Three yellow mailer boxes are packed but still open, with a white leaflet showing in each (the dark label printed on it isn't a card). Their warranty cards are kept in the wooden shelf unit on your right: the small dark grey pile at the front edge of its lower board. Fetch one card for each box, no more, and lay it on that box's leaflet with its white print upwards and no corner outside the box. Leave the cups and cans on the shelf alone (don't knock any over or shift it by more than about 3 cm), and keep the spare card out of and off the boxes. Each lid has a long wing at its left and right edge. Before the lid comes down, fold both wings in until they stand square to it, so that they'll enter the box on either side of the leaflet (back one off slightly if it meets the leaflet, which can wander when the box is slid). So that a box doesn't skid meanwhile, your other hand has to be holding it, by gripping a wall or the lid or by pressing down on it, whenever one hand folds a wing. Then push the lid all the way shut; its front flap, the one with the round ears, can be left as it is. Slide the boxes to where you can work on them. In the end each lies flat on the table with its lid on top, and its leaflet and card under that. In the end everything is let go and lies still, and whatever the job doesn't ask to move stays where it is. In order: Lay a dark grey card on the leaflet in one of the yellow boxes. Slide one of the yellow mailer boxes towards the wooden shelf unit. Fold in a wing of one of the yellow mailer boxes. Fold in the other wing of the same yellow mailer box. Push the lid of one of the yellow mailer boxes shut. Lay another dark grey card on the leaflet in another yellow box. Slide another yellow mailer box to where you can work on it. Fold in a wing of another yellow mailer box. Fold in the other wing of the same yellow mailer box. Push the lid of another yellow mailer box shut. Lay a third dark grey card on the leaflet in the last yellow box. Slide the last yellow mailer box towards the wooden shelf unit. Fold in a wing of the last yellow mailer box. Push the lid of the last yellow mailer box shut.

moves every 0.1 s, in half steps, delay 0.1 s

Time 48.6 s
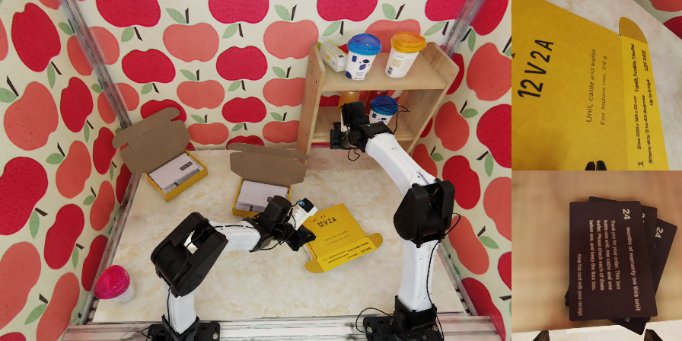C550 R576671426508573568600494495060 L545701347585552510537456418000

R525444577543516504500 L503492503
R523444576543516504500
R523444576543516504500
R523444576543516504500
R523446570540516505500 L491504505502504501500
R519452565537514505500 L481504510506506502500
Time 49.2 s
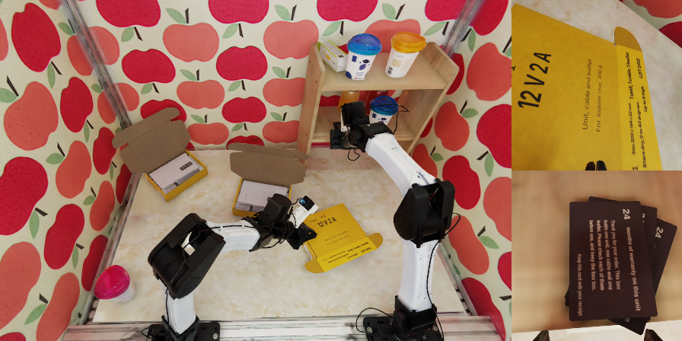C550 R576671426508573568600494495060 L545698347585551511536457417000

R515460548532512503500 L459506521510514503500
R512470533524510502500 L443508528515522504500
R509480515519506502500 L432506529519530505500
R503478500514504501500 L427506526519534505500
R499462492516502503500 L425512519519538505500
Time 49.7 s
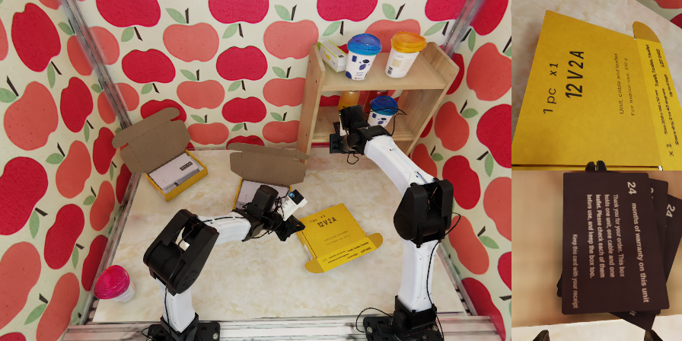C550 R576677424508576564600493495060 L535699356585552511532467411000

R495438491519502502500 L425516513518540507500
R497414497527502504500 L424522510515542507500
R499406504532504505500 L426530509511542509500
R500404516539502506500 L424538505506540508514
R503404528543502507500 L422538501504540508506
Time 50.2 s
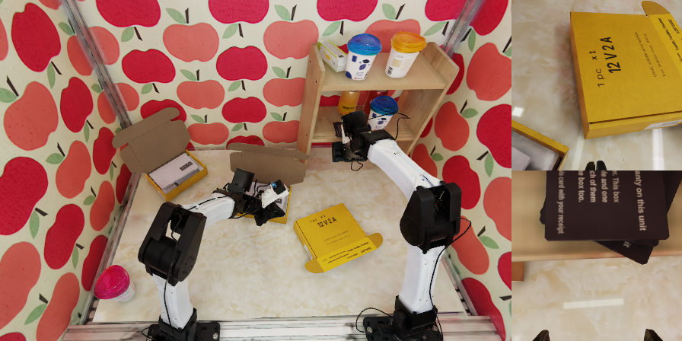C550 R577679416508581559600492497060 L521696366584554507519484403000

R503400541551500508500 L422536501502540507506
R505394553556500507500 L423532499502538504500
R504390558558498509500 L427532494499536502509
R507386560559500510500 L429532488496534502507
R511390559556502507500 L443530484493530499507
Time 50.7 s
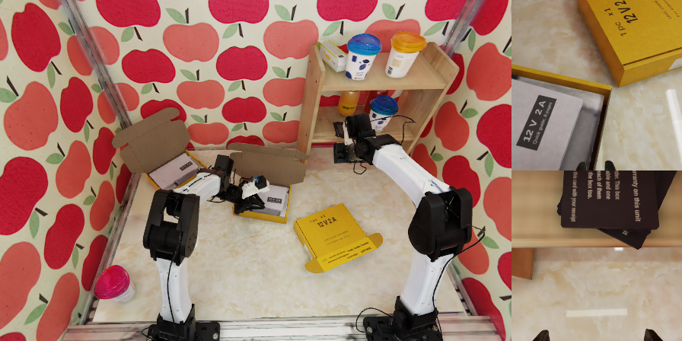C550 R577675414504576564600495500060 L503699376580560499500498400012

R510394554552504506500 L456526482491526498500
R507400555547504505500 L464524478488522495506
R507406555542504506500 L467524481487520497500
R506410565540506505500 L471522482485516496505
R509412577539506503500 L475522480483512496500
